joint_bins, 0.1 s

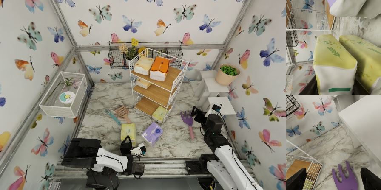R joints 3 39 22 -1 10 29, 296 -318 196, 94 -11 -32, -25 -88 -41, 89. L joints -96 83 24 -47 -72 -20, 151 159 87, 96 -1 -29, -29 -7 -95, 41. Camera -118 60 878, 63 0 -77, -1 -100 -1

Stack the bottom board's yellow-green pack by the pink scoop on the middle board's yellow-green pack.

128 128 128 128 128 128 255 128 127 128 128 128 129 101
